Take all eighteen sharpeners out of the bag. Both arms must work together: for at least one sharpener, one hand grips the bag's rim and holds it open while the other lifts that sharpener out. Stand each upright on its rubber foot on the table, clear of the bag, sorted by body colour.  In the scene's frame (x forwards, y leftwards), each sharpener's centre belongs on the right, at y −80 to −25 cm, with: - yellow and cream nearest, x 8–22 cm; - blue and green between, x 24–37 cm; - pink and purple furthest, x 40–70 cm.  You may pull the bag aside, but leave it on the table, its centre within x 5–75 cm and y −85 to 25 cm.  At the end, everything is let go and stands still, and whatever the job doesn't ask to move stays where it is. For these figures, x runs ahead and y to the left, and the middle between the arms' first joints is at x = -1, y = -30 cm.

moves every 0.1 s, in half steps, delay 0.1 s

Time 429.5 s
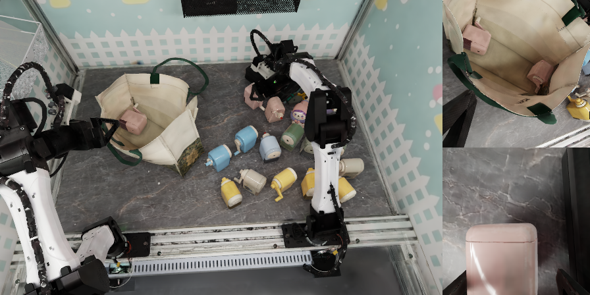C561 R536704422458588522575520562074 L425643348540556573590463479095

R508478492
R515454491
R521412485
R527370487
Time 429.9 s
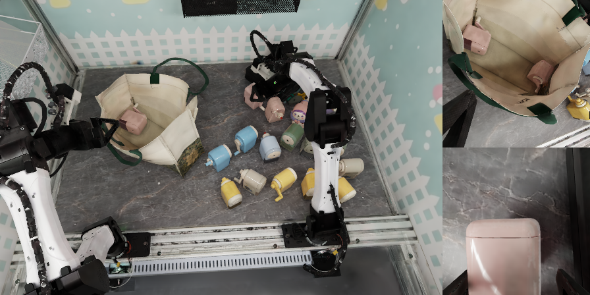C561 R536703421458589520576522562074 L424643348540556573590463479095

R531344486
R531334478
R522382471
R514446467492496498500
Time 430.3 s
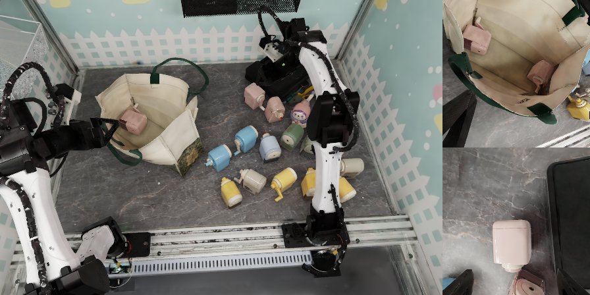C561 R539680423458587527576518562074 L424643348540556573590463479095

R508510464484496497500
R507516476488496497500
R507506488494496498500
R504502492
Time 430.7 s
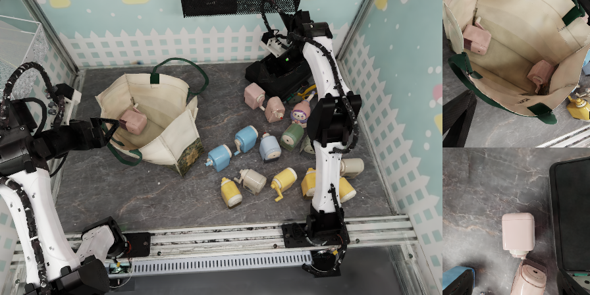C561 R540677420458588523576520562074 L424643348540556573590463479095

R504498496
R504496500
R504492502
R502494504
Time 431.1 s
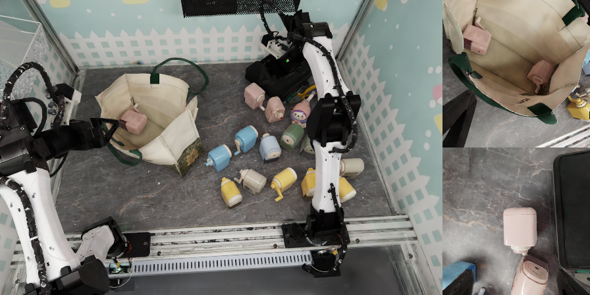C561 R541677418458589520575521563074 L424643348540556573590463479095

R500494502
R498496502
hold
hold
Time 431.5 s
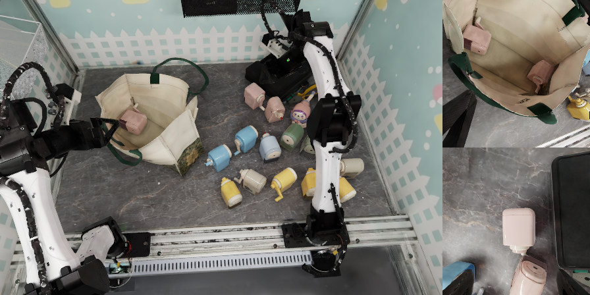C561 R541677419458589521575521563074 L424643348540556573590463479095

hold
R466480468500502500500 L504506504499508512500
R434462434498504498500 L510512509499518522500
R409442403 L517520517500530538500
R394408394510504499500 L517524523499538548500
R402400396518504501500 L516534531499546556500
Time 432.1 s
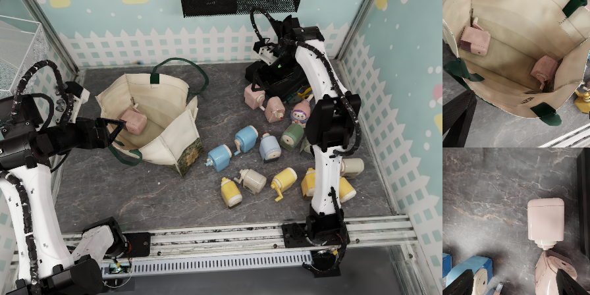C561 R531676408459590514574524562074 L427644350541561568591472470095

R415410401520506503500 L512540537499550562500
R419428405520506505508 L510552545498552564500
R419436409520504507508 L507558548498554566500
R415436409523502513508 L503568558498556566500
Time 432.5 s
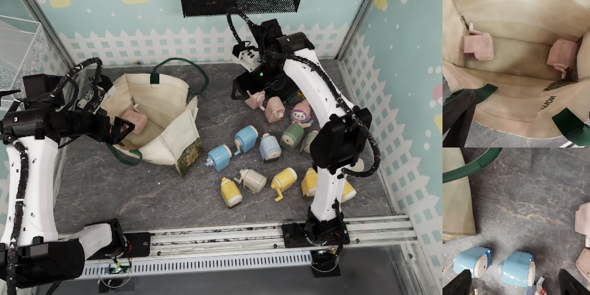C561 R514664390456588519571521567080 L431651358540574555584494447095

R413430407525500519500 L500574566498558564500
R415428407527500526507 L496580572500560564495
R413422411528500532505 L492582576500562564495
R415422413526500538507 L488580573502562564500
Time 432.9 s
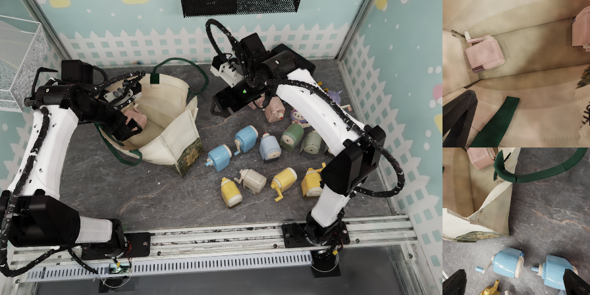C561 R499657371448582522565521573089 L433665369530587540563513424092

R417422415524500539500 L484578571504562564500
R447438451518504531500 L483570561504562564500
R473454486513508523500 L481562557505564562500
R493470514509512515500 L477552553503564562500
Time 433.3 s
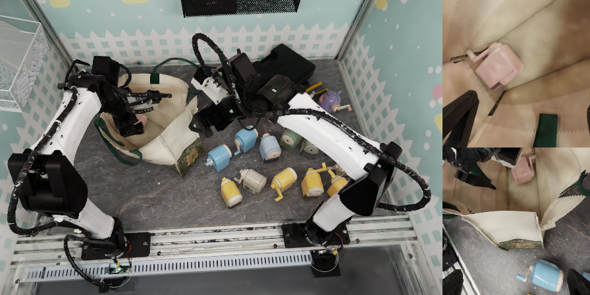C561 R487649356435572524557525579094 L433679379514594531531526409090

R503482516508512508500 L475548549502564564500
R505486514508510506500 L473544545500564564500
R507488512508508504500 L474542543496562564500
R508486508508508504500 L472538540497558560500
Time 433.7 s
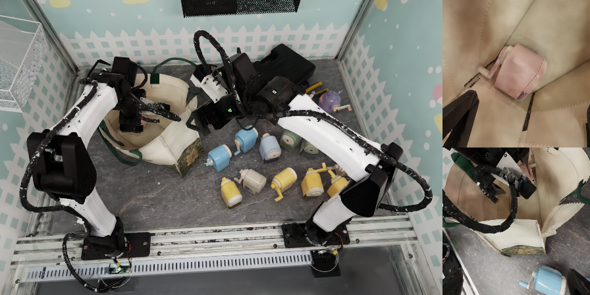C561 R486648357434570527558526577094 L432687386496595530493529405090

R506482506506504504500 L472536538495552556500
R504486502 L472538530496542544500
R500494500 L472544527494532536500
L479534515495520524500
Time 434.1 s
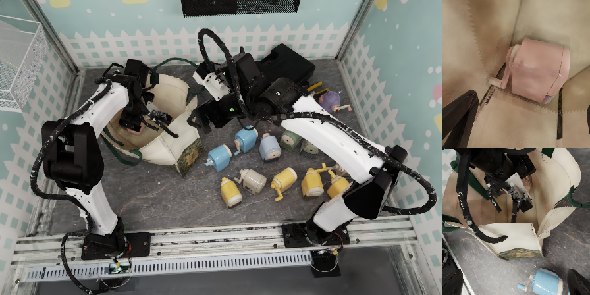C561 R487646358433568530559525577094 L430693393481593532464524410090

L486526501493512516500
L490518493493506510500
L495514490494504508500
L495516488492504506500
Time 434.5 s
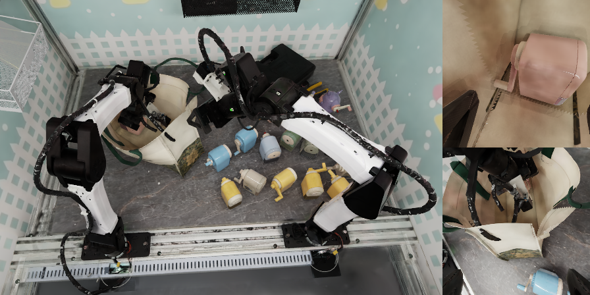C561 R487646358433568530559524577094 L429695395477591534458522412090

L495516484490502505500
L497516486492502504500
L497514486492500502500
L499508488494500502500
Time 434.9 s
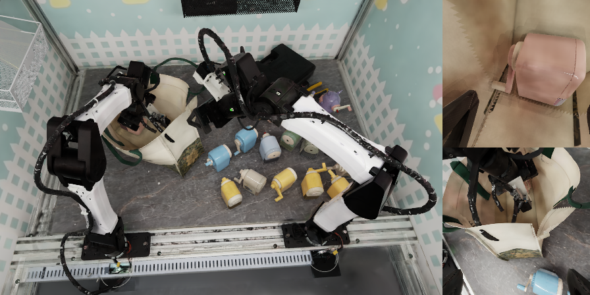C561 R487646358433568530559524577094 L428696395476591533456520412090

L500504494
hold
hold
hold
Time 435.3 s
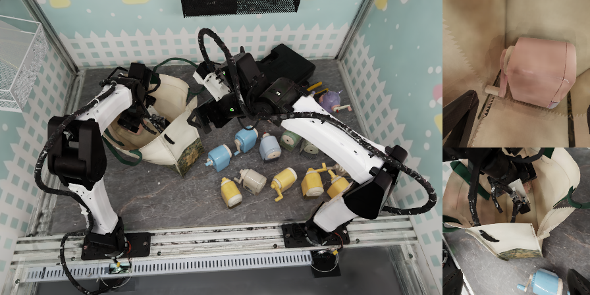C561 R487646358433568530559524577094 L428698393475592531456518412090

L500496502
L502496502
L502496502
L502496502
L500496502
L500496502
L500496502
L500496502
L500496502
L500496502
L492516506500502492504
L483534509499502484500
L481552515499504484500
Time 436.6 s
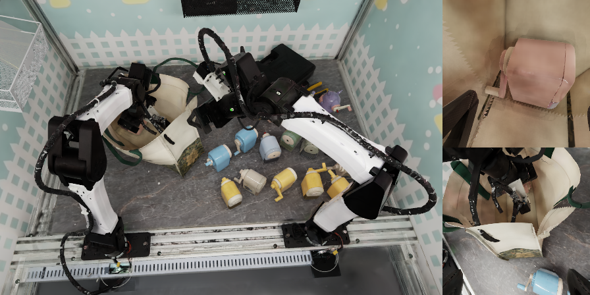C561 R487646358433568530559525577094 L428698394476592531456518412092

L481568515497504488500
L493570516498504492500
L499562516498504494500
L499550516500504494500
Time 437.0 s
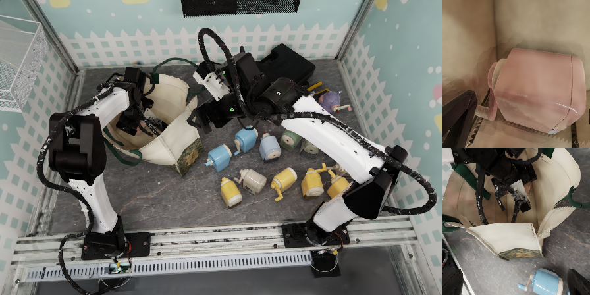C561 R487646358433568530559525577094 L425706395479593529457518412093

L495542516
L495530510
L496524504
L498518500500502496460
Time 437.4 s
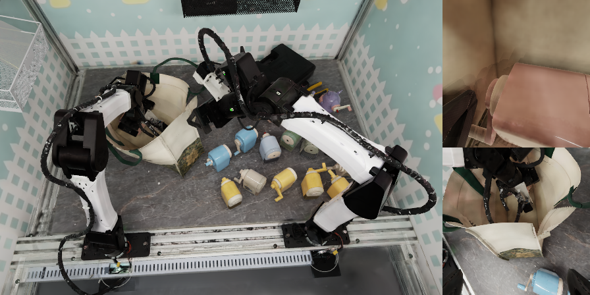C561 R487646358433568530559525577094 L425710398480593530456519412093

L498518500500500496460
L498516500500500496460
L498516500500500496460
L498516500500500496460
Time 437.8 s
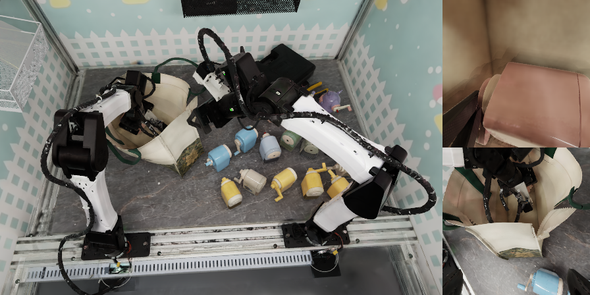C561 R487646358433568530559525577094 L425710398480593530456519412080

L500516500
L498516500
L498516500
L500516500
L498516500
L498516500
L498516498
L500516500
L500516500
L500516500
L498516500
L498516500
L498516500
R520506509510492505500 L500494494
R537510518519484511500 L503472488
R553510523531474518500 L521448475497502488490
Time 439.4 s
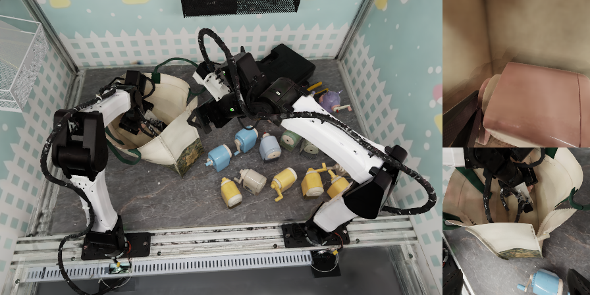C561 R487647359432567530558525578094 L425710398481593530456519413080

R555492519543466524500 L540426460493504480490
R541466516556456533500 L571412446488506463490
R531458514564448538500 L595402445489506451490
R535460514568444538496 L620396437485506439490
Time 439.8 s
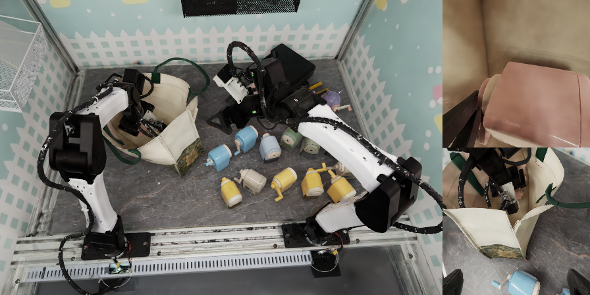C561 R498651364424557530547518586094 L429705392490597524456518412079

R543464510570440538500 L638396424480506431490
R550466501568442536500 L635378421482500425490
R551466489568446536500 L626360425484494423490
R525474477562452532500 L601332444496486426490
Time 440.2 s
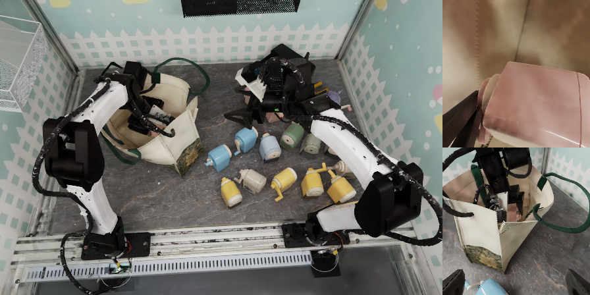C561 R508650370410536525527500596090 L446694385520597517461523411079

R502484472557458527500 L582312461508480430490
R489484473541468518500 L559302475520476437490
R491486481527480512500 L541298486525472441490
R497494488516488507500 L545300490527474441490
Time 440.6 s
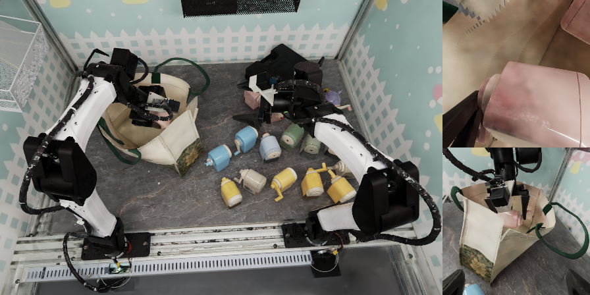C561 R510648369403520516512479597090 L455671380545586524478537410079

R499502490508492502500 L548304495527474439490
R501510490 L587332487514488435490
R500514492 L621354483504500430490
R500514494 L648394470490516433490
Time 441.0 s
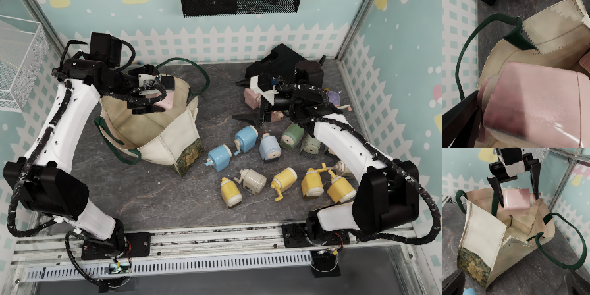C561 R510647368402517513509474596090 L461649380560570538500548412079

R500512496 L661424459478526437490
R500506498 L643450458473528448490
L624466461472528456490
L580464470482520469490
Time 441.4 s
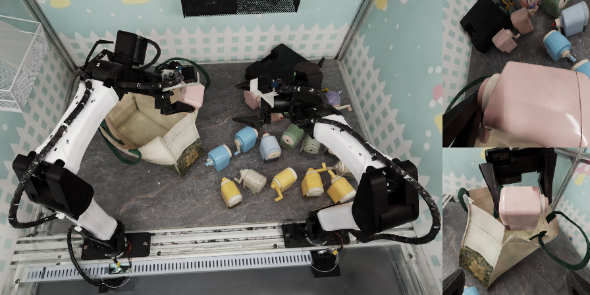C561 R510648368402517512508474596090 L483645375579557523502535407079

L547456477493514476490
L525454483499508482490
L517454487505506484490
L515456489507506486490
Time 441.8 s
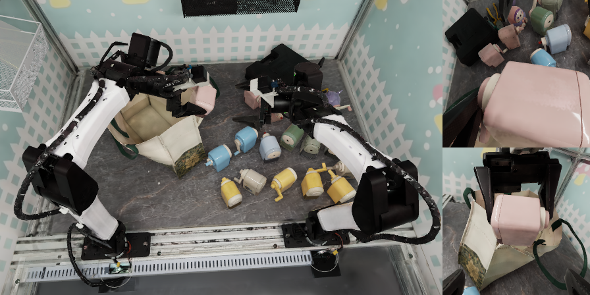C561 R510648368402517512508474596090 L489645374583553516501527404079

L515456489507508486490
L513460489507506488490
L506468492506504492490
L502478494506502496490
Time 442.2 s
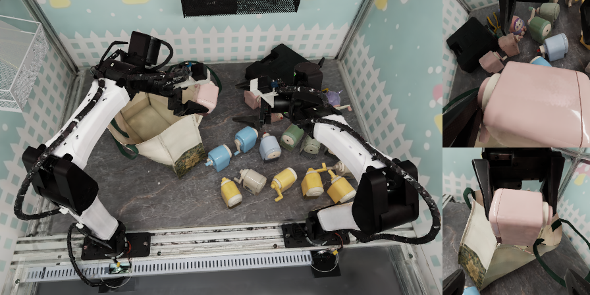C561 R510648368402517512508474596090 L491642373586549514500528404079

L498486496
L498488496
L498492496
L498496498
